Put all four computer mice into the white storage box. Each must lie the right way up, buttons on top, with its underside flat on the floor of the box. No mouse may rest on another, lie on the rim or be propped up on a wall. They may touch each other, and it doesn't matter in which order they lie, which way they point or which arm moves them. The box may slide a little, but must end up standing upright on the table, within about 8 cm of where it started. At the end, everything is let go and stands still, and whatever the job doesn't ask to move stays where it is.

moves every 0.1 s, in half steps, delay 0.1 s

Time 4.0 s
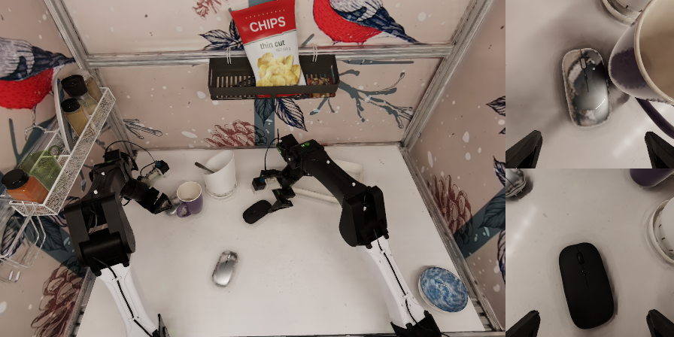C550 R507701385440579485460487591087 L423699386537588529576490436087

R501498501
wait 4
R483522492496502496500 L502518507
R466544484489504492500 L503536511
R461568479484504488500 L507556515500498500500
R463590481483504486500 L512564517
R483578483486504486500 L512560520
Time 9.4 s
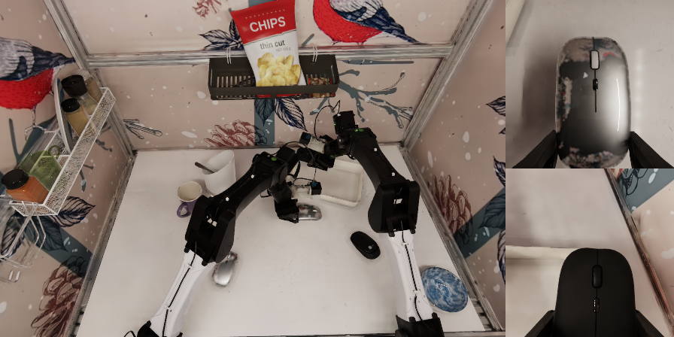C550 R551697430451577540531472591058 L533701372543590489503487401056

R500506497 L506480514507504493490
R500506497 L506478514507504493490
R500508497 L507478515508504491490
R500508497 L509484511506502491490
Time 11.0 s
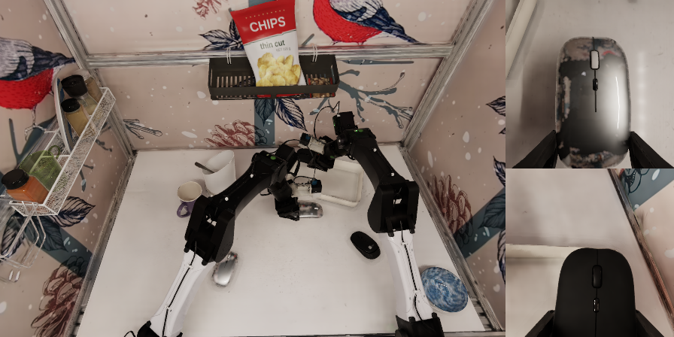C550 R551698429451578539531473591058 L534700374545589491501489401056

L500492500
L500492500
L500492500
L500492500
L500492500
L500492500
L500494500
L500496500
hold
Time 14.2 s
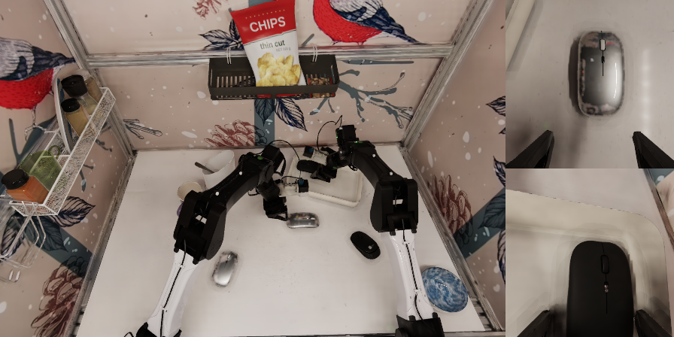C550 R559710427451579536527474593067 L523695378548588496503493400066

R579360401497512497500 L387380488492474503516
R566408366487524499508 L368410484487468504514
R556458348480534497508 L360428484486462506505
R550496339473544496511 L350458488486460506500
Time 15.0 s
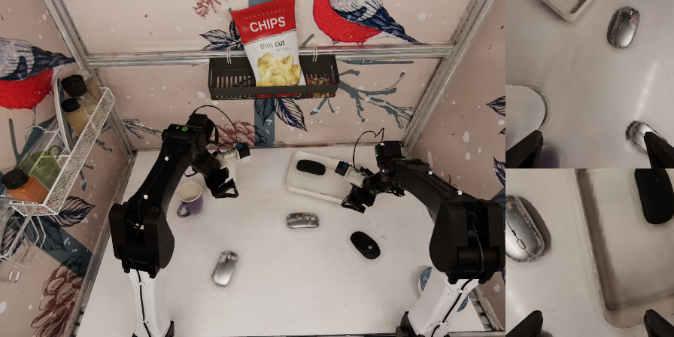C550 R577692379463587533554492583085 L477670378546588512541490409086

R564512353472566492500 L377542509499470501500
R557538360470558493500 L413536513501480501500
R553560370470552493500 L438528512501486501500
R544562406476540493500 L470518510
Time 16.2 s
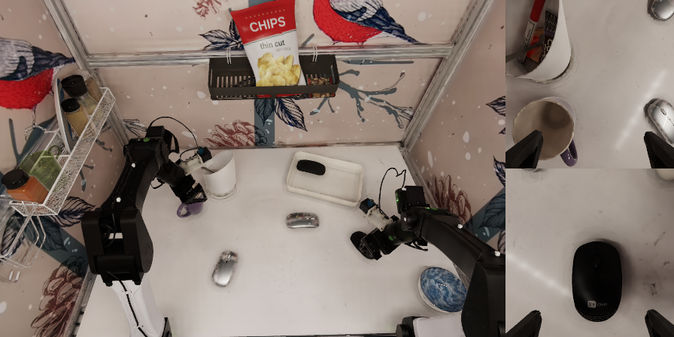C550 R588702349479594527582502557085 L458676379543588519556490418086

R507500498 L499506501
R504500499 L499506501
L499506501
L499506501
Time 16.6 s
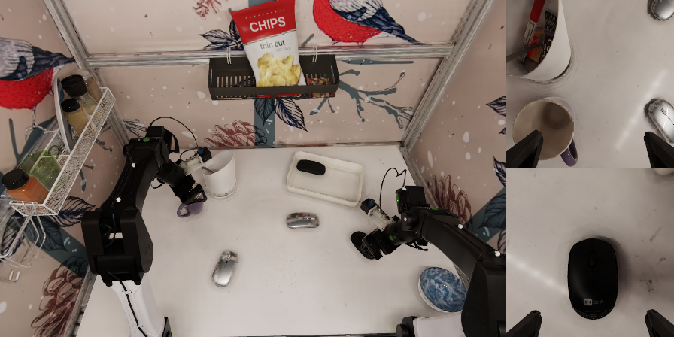C550 R589702349480594527583501556085 L458676379543588519556490418086

L499506501
L499506501
L499504501
hold
hold
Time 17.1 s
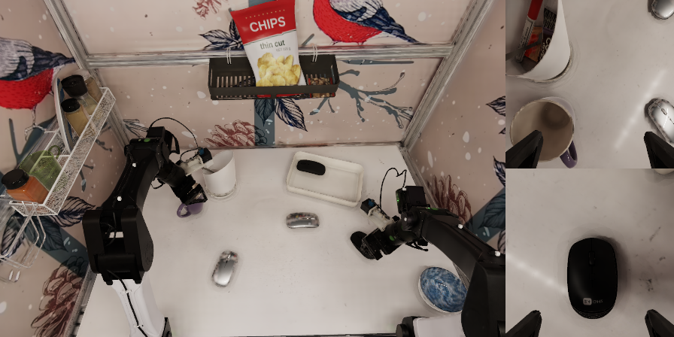C550 R589702349480594527583501556085 L458677379543589518556489418086

hold
hold
hold
hold
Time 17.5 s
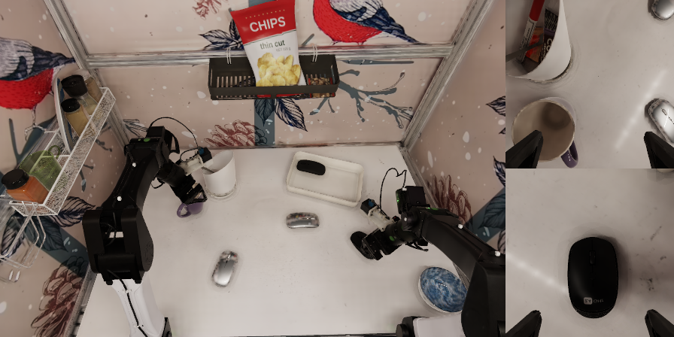C550 R589702349480594527583501556085 L458677379543588518556490418086

hold
R494524509
R489550517
R488576519
R489592514
R489574511
R492550517
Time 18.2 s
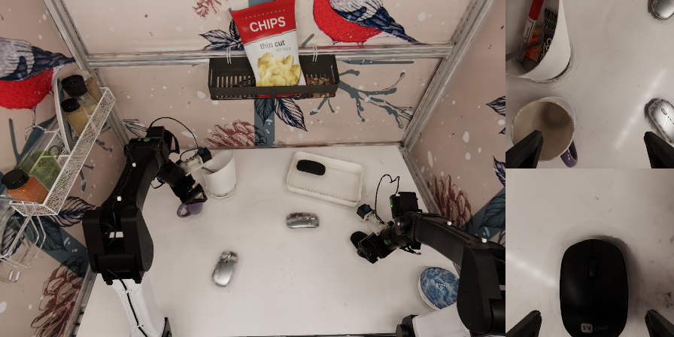C550 R588713349480595524584504555085 L458677379543588518556490418086

R495534517507498498490
R495534511504498499490
R494524503501498499494
R494510500
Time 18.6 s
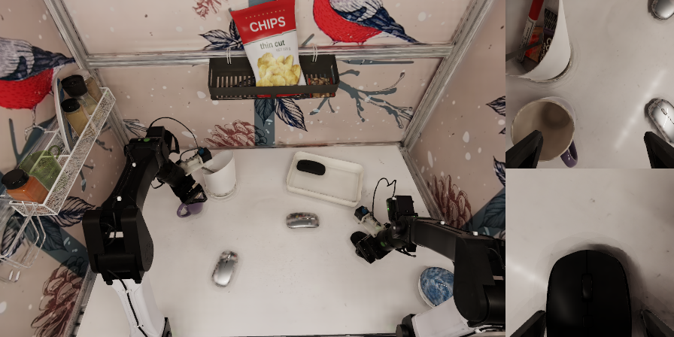C550 R588716351480594527584502555076 L458677379543588518556490418086

R494504500499498499474
R494506500499498499474
R494506500499498499486
R494506500499498499492
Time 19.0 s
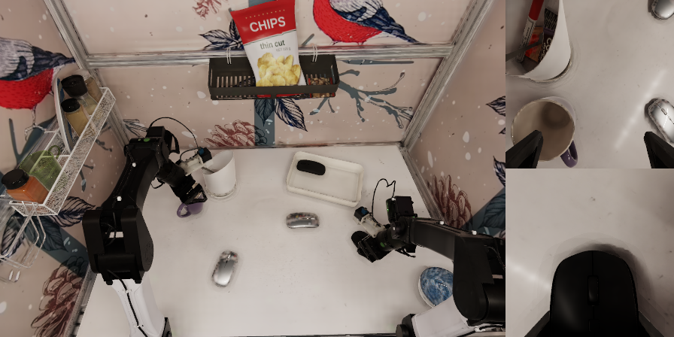C550 R588716351480594527584502555058 L458677379543589518556490418086

R494506500499498499492
R494506500499498499492
R496478499
R497450500
R499400510
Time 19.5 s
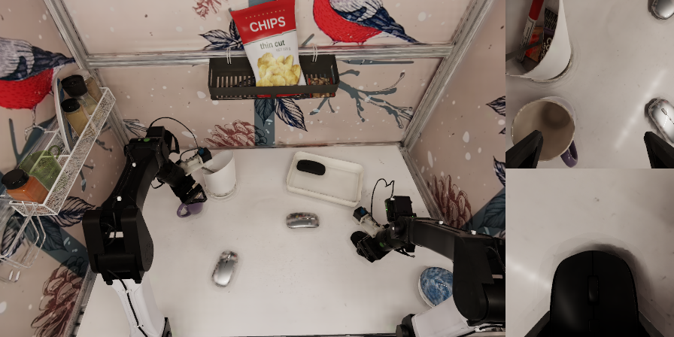C550 R588715350480595525583502556058 L458677379543589518556490418086

R496356524
R493370568506484497490
R487408596504468493490
R483464618501458490490
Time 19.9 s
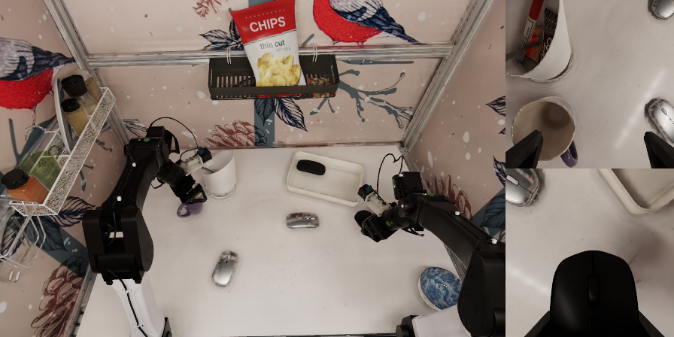C550 R588692364480592534581496559058 L458677379543589518556490418086

R479498630500450489490
R480502639503448489490
R478492652510446490490
R477492656514442491490
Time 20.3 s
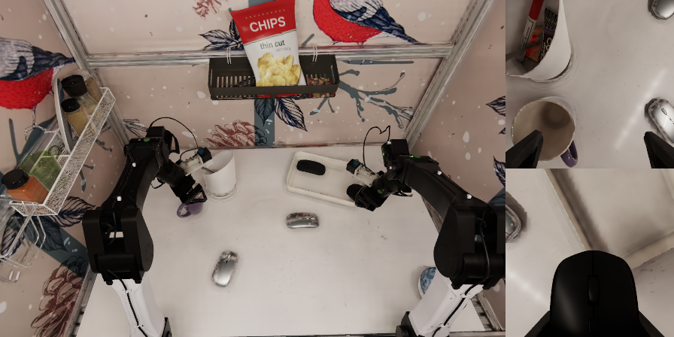C550 R586691389479593530566490575058 L458677379543589518556490418086

R476500652514438491490
R475528629507444493490
R475552606503450494490
R476562563497460497490
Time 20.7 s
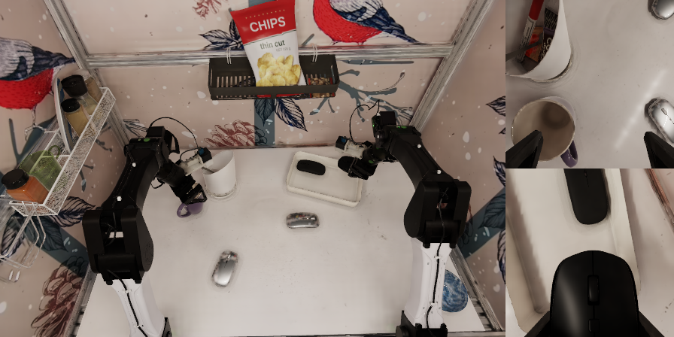C550 R584691416477591535545478587058 L458677379543589518556490418086

R479558536496468499490
R483538506494478500490
R484518499496486501490
R486508495497490503490
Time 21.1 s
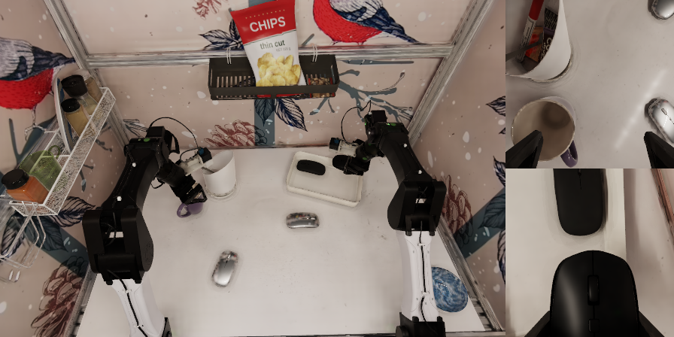C550 R583698421476592531535479591058 L458677379543589518556490418086

R486506497499492504490
R487512499499492504490
R487512499499494504490
R489512500499494504490
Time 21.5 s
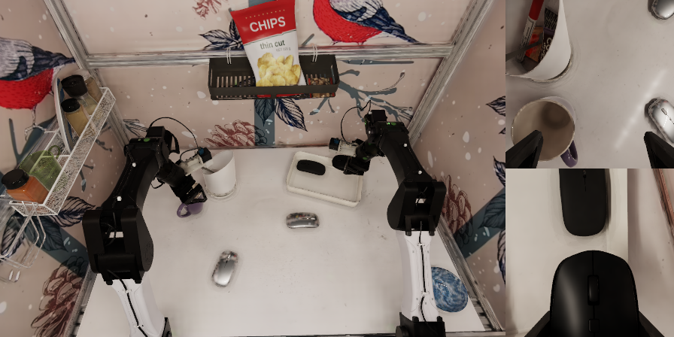C550 R583697420474592531533479592058 L458677379543589518556490418086

R492512500
R494508500
hold
hold
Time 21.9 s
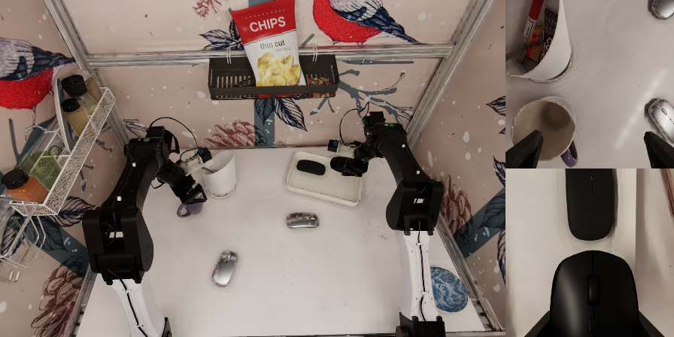C550 R581699420472592529532480593058 L458677379543589518556490418086

R501496501
R501496501
R501496501
R501496501
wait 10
R507516501497500500490
R513536501494500500490
R516556501492500500490
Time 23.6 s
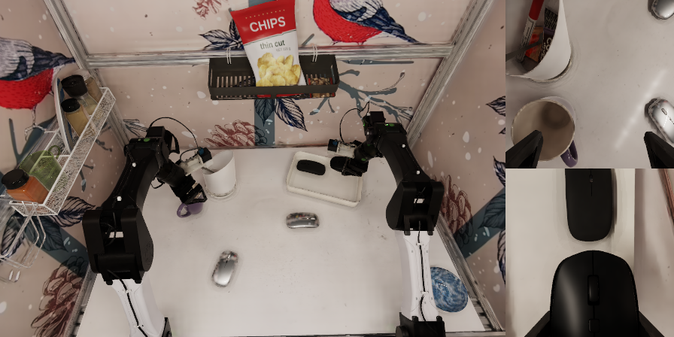C550 R581698421472591530532479592058 L458677379543589518556490418086

R516580498487500499490
R513584501489500500490
R513576507492500500490
R513556510
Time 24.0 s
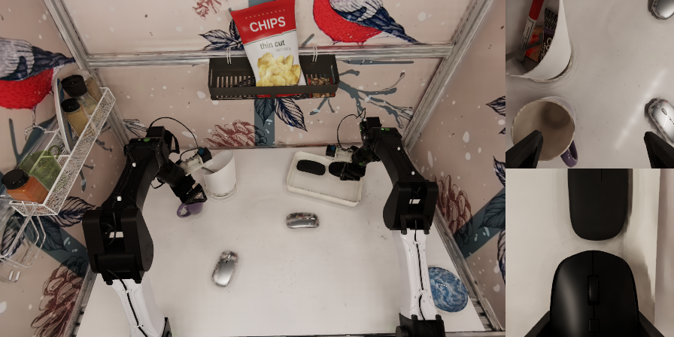C550 R581709420472593524531485594058 L458677379543589518556490418086

R511542508
R510534504
R511536503
R511542497
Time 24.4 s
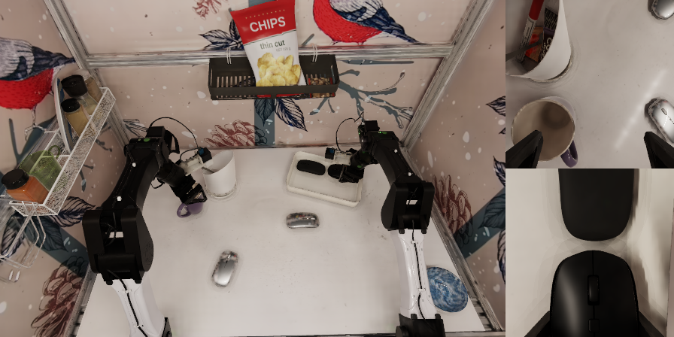C550 R582712422473593526531483594058 L458677379543589518556490418086

R511542497
R511534497496502501514
R511528497496502501509
R508530494494500500506
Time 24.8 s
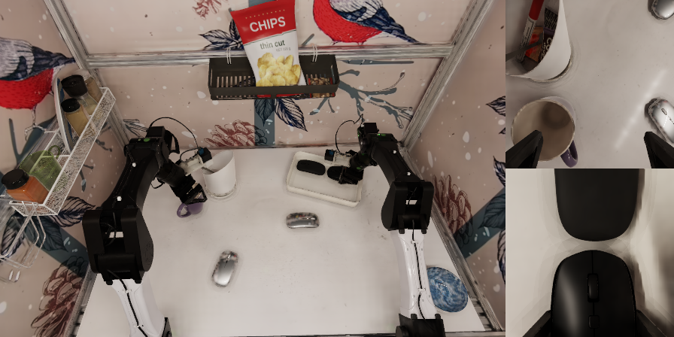C550 R582714422472593526531483594069 L458677379543589518556490418086

R510530493
R510530493
R510528493
R510524493
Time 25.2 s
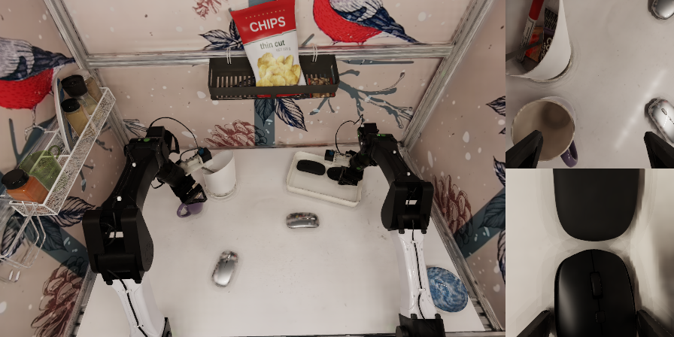C550 R582714423472592526531483594067 L458677379543589518556490418086

R514500486
R519476480496502499500
R532426467499502499500
R540378458503502497500
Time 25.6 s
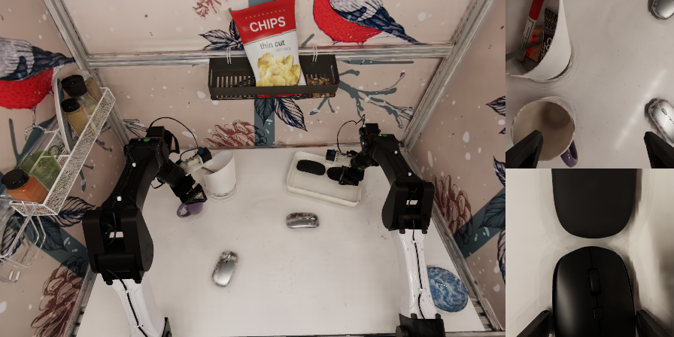C550 R583714422471592525531484594067 L458677379543589518556490418086

R512352431497494497500
R476336416497488497500
R426376392493480499511
R385428375486474500511
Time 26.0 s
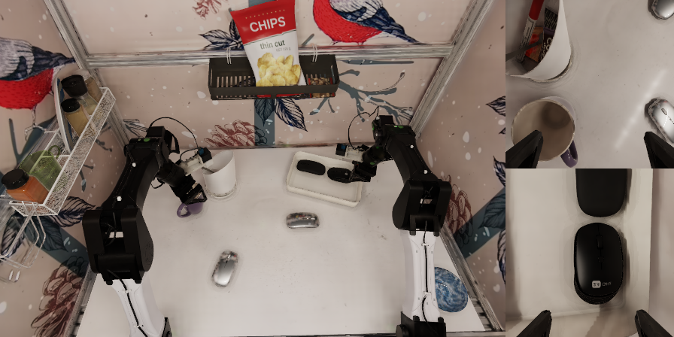C550 R586696412471593523529486595071 L458677379543589518556490418086

R364466368484470499514
R361476382490470502508
R372480393494472503500
R381478401499474504500
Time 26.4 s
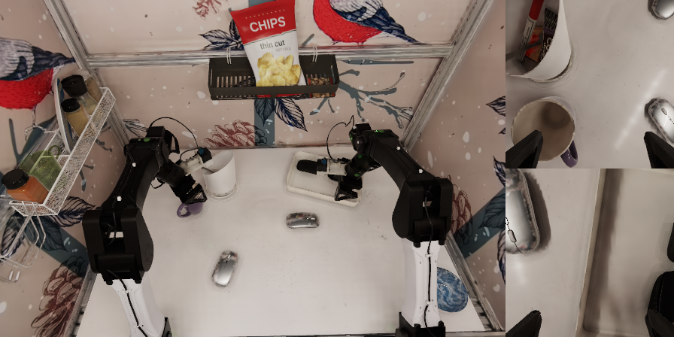C550 R564698391469595504511500599085 L458677379543589518556490418086

R395492415500478506500
R404508424500482506500
R428512447501490504500
R450506465503494506500
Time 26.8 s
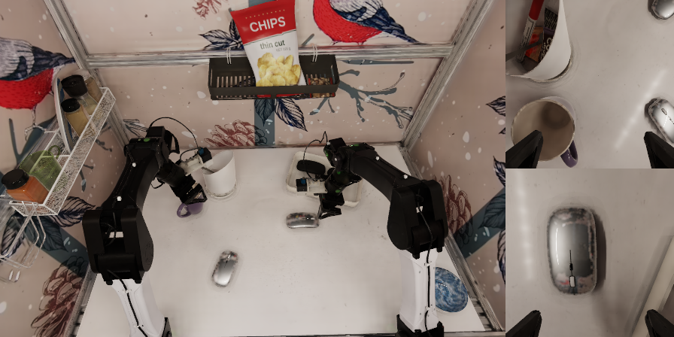C550 R549704377469595494497505600085 L458677379543589518556490418086

R470486488507500507500
R483474495509502506500
R487470496507502504500
R489468495506502506500
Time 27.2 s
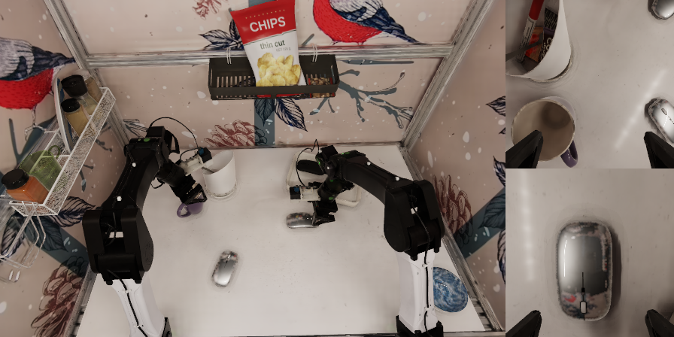C550 R546706376468595495497504600085 L458677379543589518556490418086

R489466492504502504500
R490466490504502504500
R491470492
R493478493
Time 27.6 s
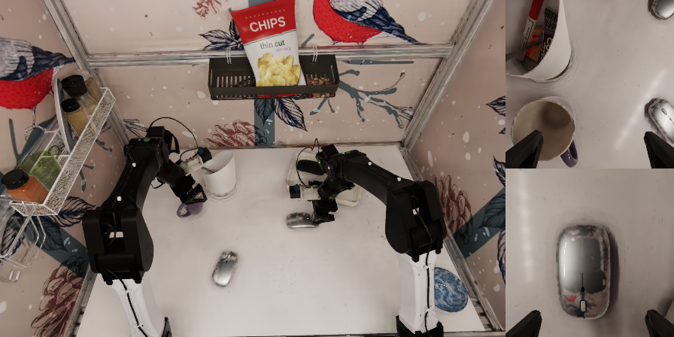C550 R546703376467594497497502600085 L458677379543589518556490418086

R497492494
R500504494
R501506496
R501504499
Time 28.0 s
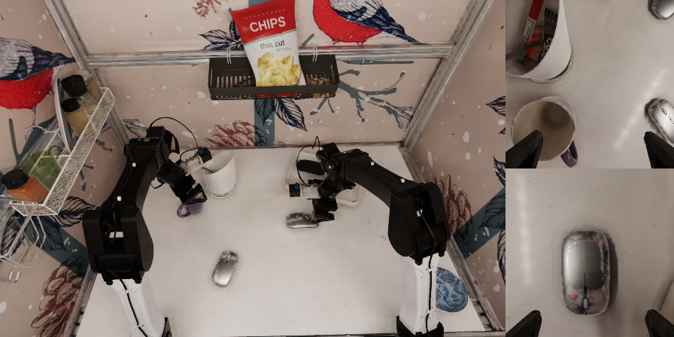C550 R545702376466594498498501600085 L458677379543589518556490418086

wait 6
R486528492
R471554486
R469578486
R473586496
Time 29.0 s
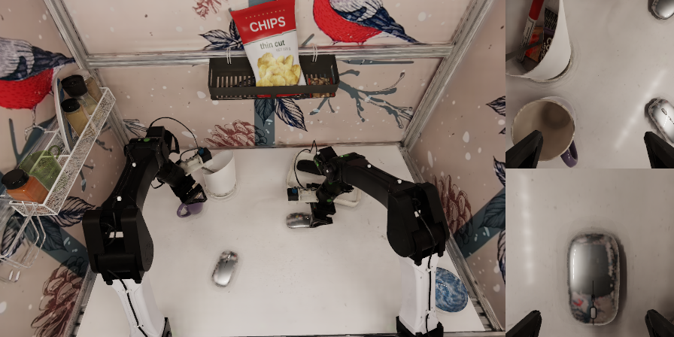C550 R542707372467594495496504600085 L458677379543589518556490418086

R486572512
R495558517
R497542517504502501496
R499536516
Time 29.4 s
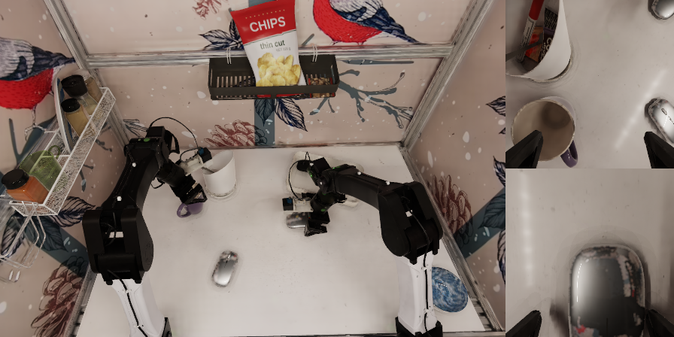C550 R541714372466594496496503600084 L458677379543589518556490418086

R499540510503502500491
R501544504501502499493
R501526504
R501506504
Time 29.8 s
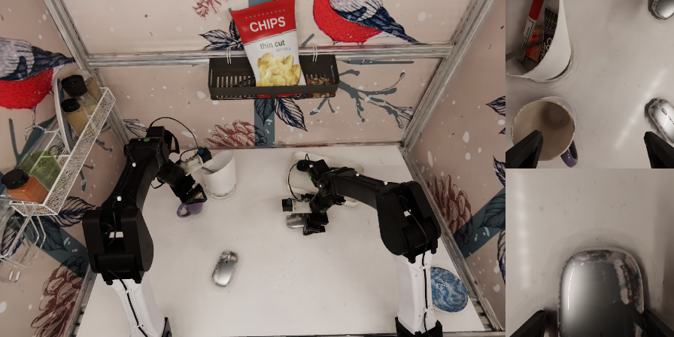C550 R540716373465594498497501600075 L458677379543589518556490418086

R504506501499502499474
R504506501499500499474
R503506503499500499486
R503506503499500499493
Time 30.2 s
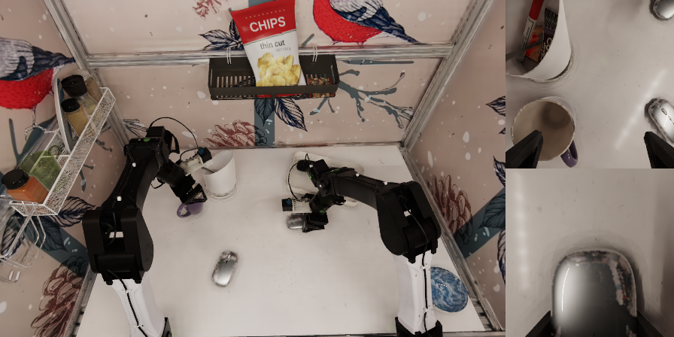C550 R540716373465594498497501600057 L458677379543589518556490418086

R503506503499500499493
R503506503499500499493
R503480503499500499475
R501452504
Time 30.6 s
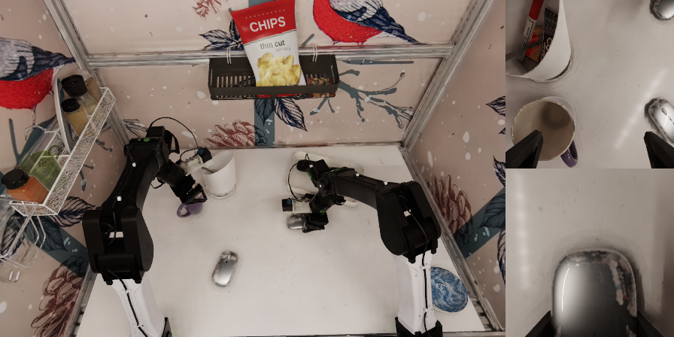C550 R540716372466594497497502600057 L458677379543589518556490418086

R503402514
R505362521
R514362566508514500490
R526382600513528501490
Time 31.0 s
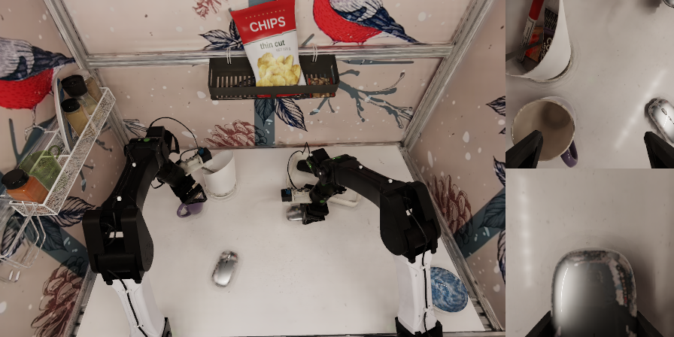C550 R538700378465594499497500600057 L458677379543589518556490418086

R540436628514540500490
R550494643508548497490
R547546632503546494490
R539562621504542496490
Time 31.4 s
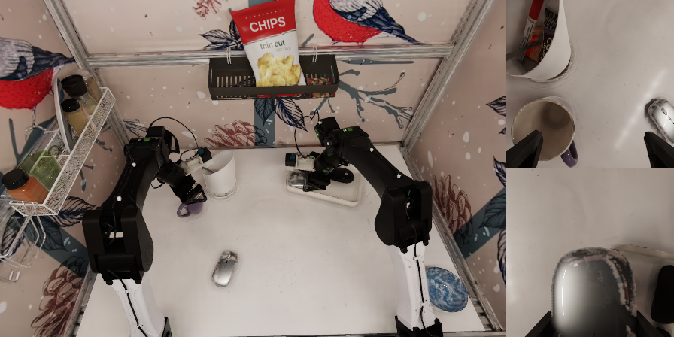C550 R543691401464592515517491598057 L458677379543589518556490418086

R530552587506532497490
R522536569507526498490
R515512545508518500490
R510498535510512498490
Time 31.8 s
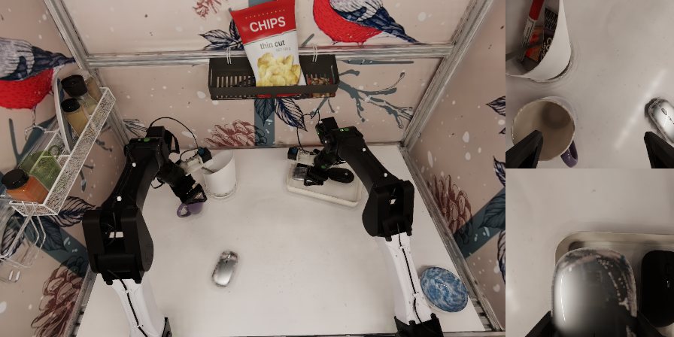C550 R546700410467593518529491595057 L458677379543589518556490418086

R509494525510508498490
R509494525510506498490
R507494524510506498490
R507494524510506498490
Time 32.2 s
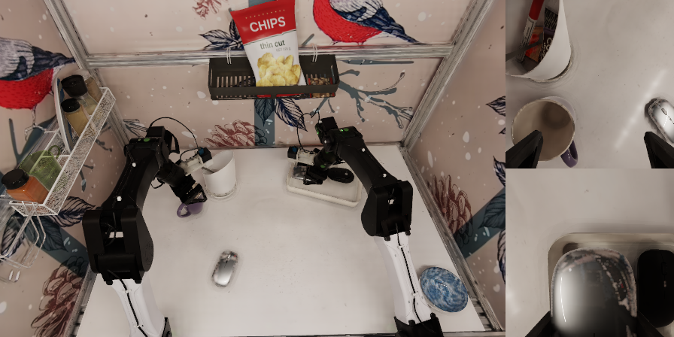C550 R546700411467593519530491595057 L458677379543589518556490418086

R505494521508504500490
R504496515506502500490
R502496510
R501500504
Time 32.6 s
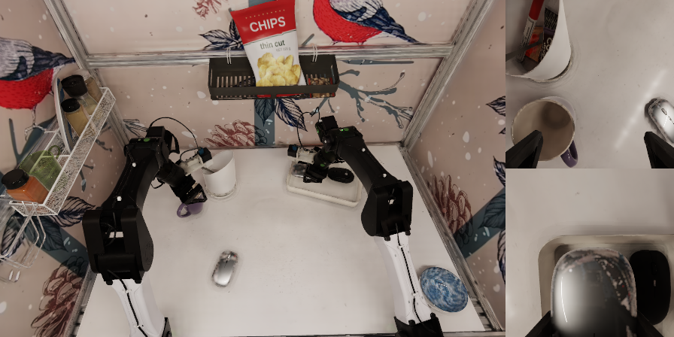C550 R546699413468592523532487594057 L458677379543589518556490418086

R503504500
R503508497
R503508497
R501508496
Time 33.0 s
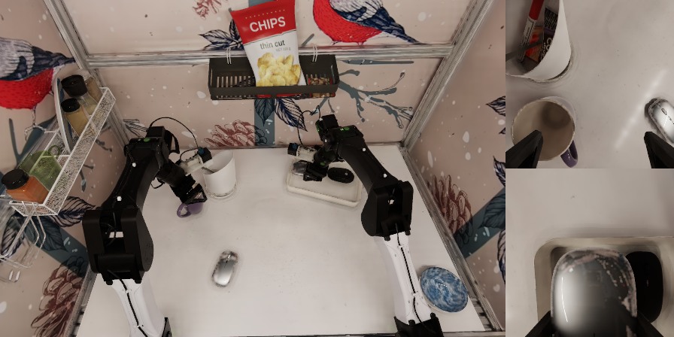C550 R546699414468592524532487594057 L458677379543589518556490418086

R501506496
R501502496
hold
R500500497
R500500497
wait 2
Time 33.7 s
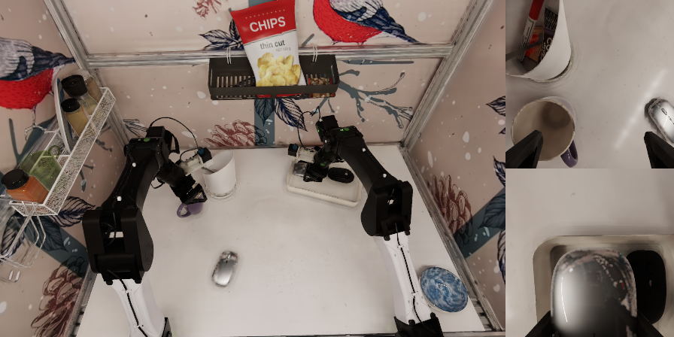C550 R547699413468592523532488594057 L458677379543589518556490418086

hold
hold
hold
hold
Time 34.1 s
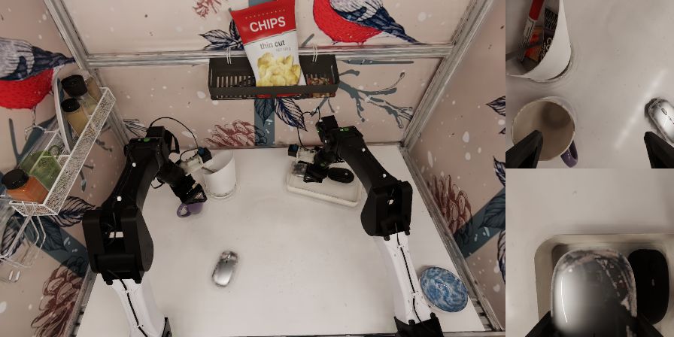C550 R547700413468592522532488594057 L458677379543589518556490418086

hold
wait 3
R503518500497500500490
R506538503494502497490
R507556504491502497490
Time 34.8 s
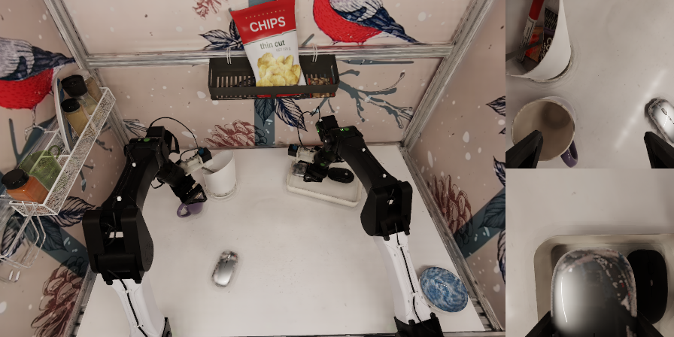C550 R547701413468592522532488594057 L458677379543589518556490418086

R507568504490502496490
R507562504491500497490
R506550506494500497490
R503532506
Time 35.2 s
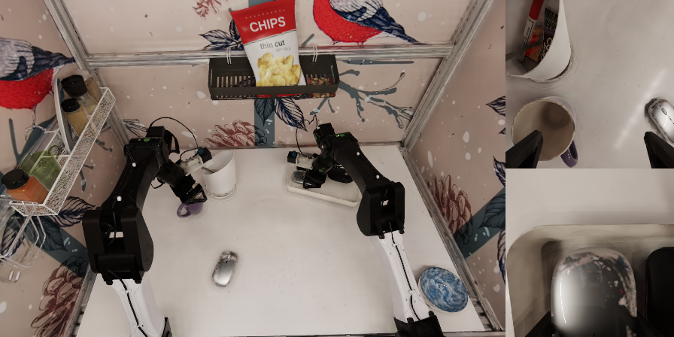C550 R548712414470594517532494594057 L458677379543589518556490418086

R501522504
R500518503
R500522503
R501526501
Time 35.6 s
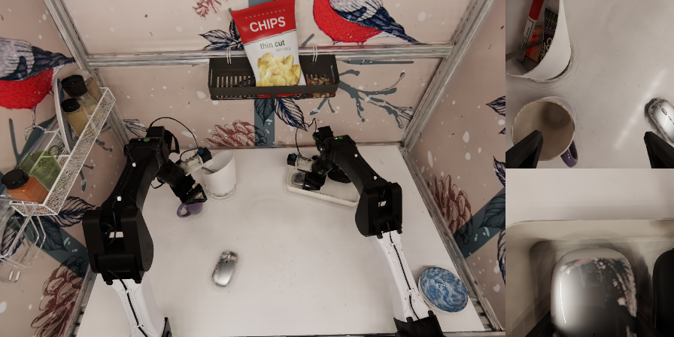C550 R548715414470594516532494594057 L458677379543589518556490418086

R501522504
R501522504501500499514
R500522503501500499510
R503522503501500496508
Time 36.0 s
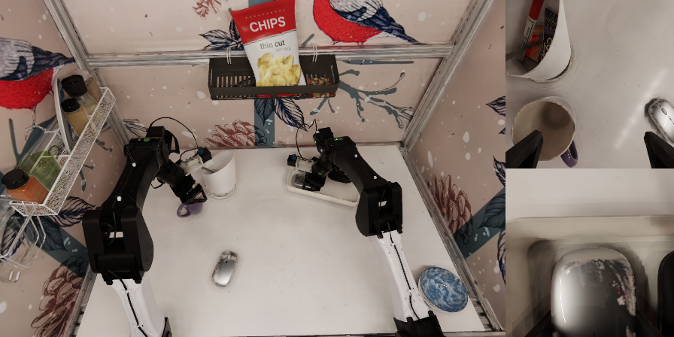C550 R548715415469593517533493594068 L458677379543589518556490418086

R504524496
R504524496
R504524496
R513498493
R520472488500500497500
R532422478503500497500
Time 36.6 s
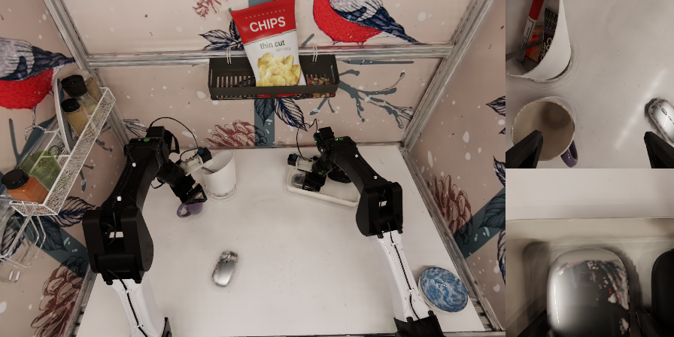C550 R548715415469593517533493594067 L458677379543589518556490418086

R540374467
R518350447497512497500
R489342431493524499500
R443380400483542497505
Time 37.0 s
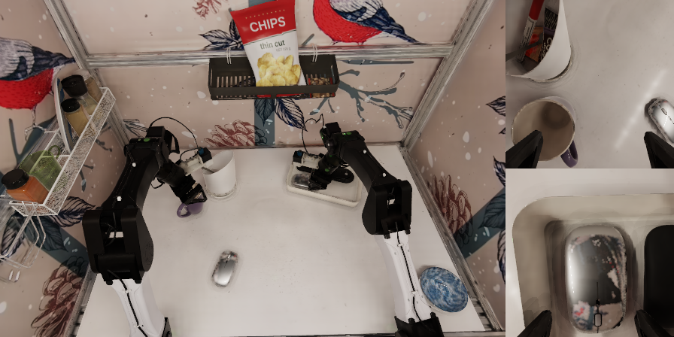C550 R553702410471594517537495593067 L458677379543589518556490418086

R402428374473556496505
R380470359469566495507
R379484366473574493500
R391478377482582493506
